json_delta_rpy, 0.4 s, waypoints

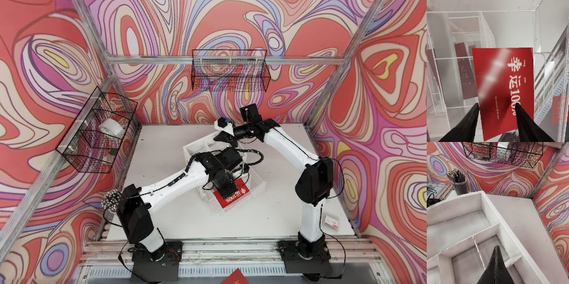R 392 58 268, 5 89 -45, 99 1 13, 0. L 199 13 175, 8 -29 -95, -88 -47 7, 51. Camera -123 75 879, 63 -1 -77, -1 -100 0

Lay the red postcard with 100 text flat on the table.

{"right": {"position": {"x": -2.4, "y": -5.6, "z": -30.1}, "rotation": {"roll": -3.8, "pitch": 4.2, "yaw": -0.9}}, "left": {"position": {"x": -23.4, "y": -12.9, "z": 34.6}, "rotation": {"roll": -5.5, "pitch": 5.1, "yaw": 4.8}, "grip": 0.45}}
